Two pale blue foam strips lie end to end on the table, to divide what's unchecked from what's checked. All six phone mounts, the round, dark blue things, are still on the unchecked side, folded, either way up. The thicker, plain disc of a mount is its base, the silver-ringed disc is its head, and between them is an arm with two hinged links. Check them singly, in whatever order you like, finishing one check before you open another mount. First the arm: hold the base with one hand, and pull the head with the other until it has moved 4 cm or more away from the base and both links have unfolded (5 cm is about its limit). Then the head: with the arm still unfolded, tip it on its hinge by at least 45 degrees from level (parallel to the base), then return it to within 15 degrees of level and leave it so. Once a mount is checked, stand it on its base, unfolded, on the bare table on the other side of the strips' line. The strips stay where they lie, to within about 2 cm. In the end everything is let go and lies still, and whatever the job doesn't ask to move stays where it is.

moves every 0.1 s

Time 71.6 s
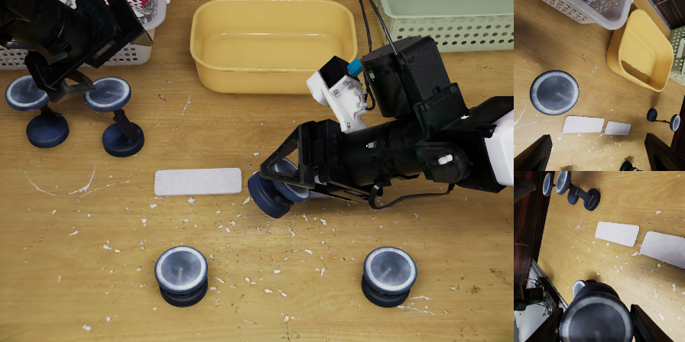C551 R507648371424560525565570529061 L463639402540580545577444531086

R487458524494505530490 L524478491509508471500
R488457524494505530490 L524477490509507470500
R488456524495505530490 L525476491510507470500
R489454525496506531490 L525475490511507470500
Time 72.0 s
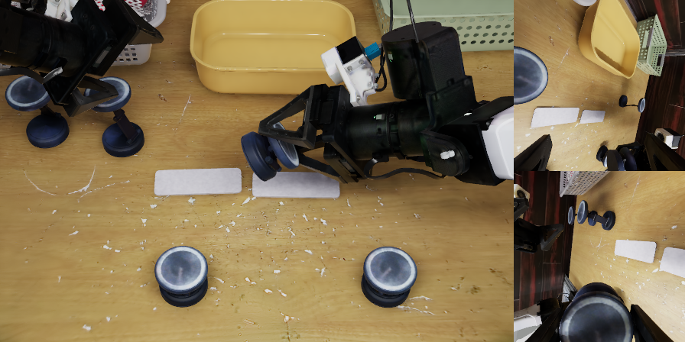C551 R506642379415543528549586515061 L469637398561564546561425525086

R489454526496506531490 L525474491511507470500
R490453527497506530490 L524472491512507470500
R490452527498506530490 L523471492512507470500
R491452525499506528490 L522471492512507471500
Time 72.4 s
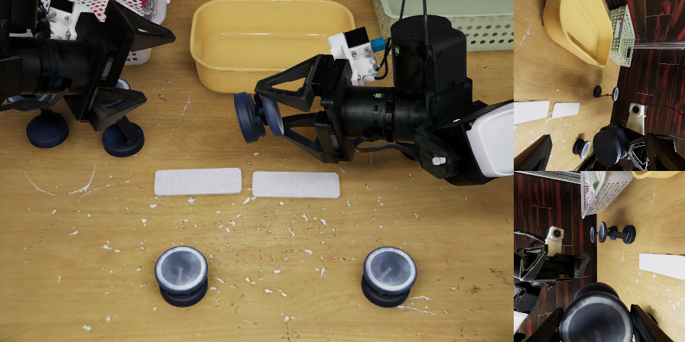C551 R504637387410526534528596501061 L475635395577544547539410520086

R493456519502504524490 L518472493512506477500
R494459516503504521490 L518472493512506478500
R494462514504504519490 L517475493512506480500
R494465513504504517490 L517480491511506481500
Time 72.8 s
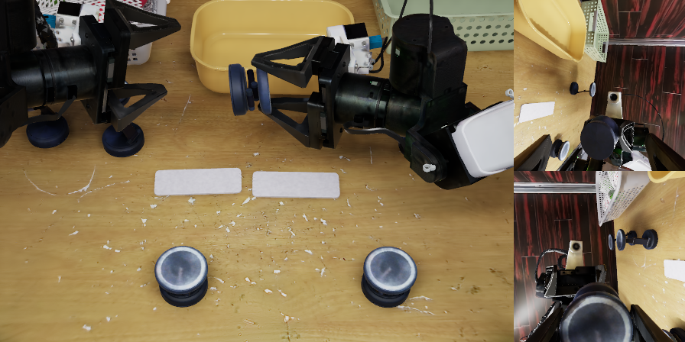C551 R502633392408514538512599494061 L479630394585525547521403513086

R496469511505504513490 L513485492509505485500
R497470507507502510490 L510485493508504487500
R497472504508501508490 L510484493508503489500
R497475503508500506490 L510487492508503490500
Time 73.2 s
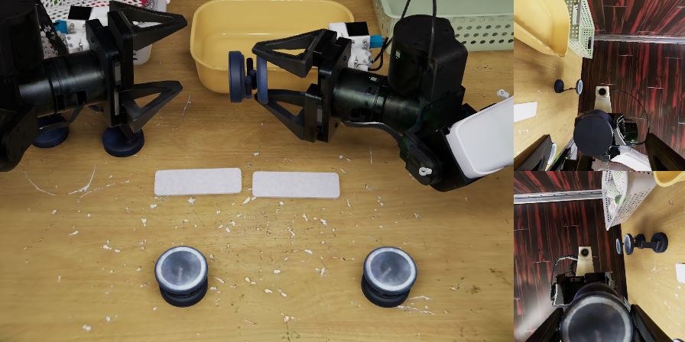C551 R502631394409509541506599492061 L482628394588513546510401509086

R498477502508500505490 L511491491507504490500
R498478502508500504490 L508492493506503491500
R498480502507500504490 L505493494505502493500
R498483501506500503490 L502492494506501495500
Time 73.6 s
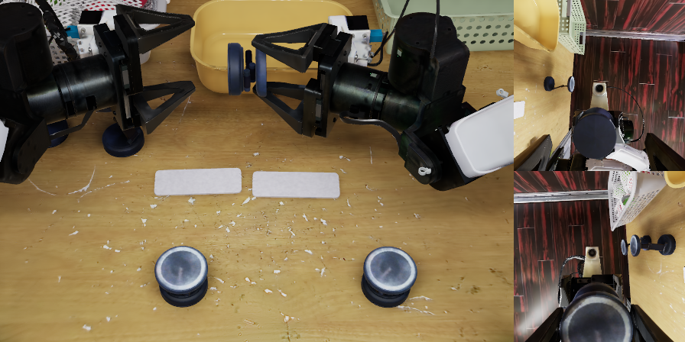C551 R502628394409505541503600495061 L485627393589506544503400508086

R499487501504500502490 L501493494505501497500
R500493500 L500497495504501499500
R500496500 L500500495503501499500
R501497499 L500500496
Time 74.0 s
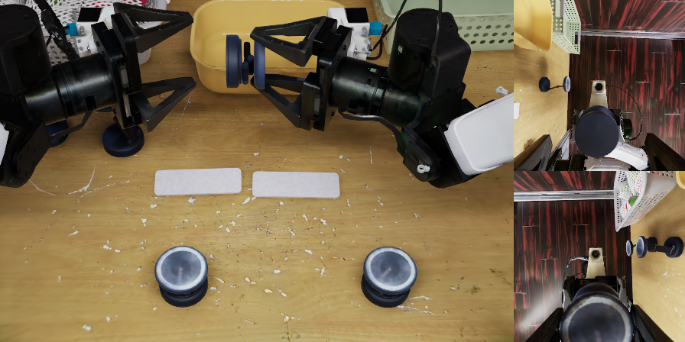C551 R502626394409503541502600498061 L485626392590503544501400505086

R500498499 L501500497
L501499498
hold
R500502500
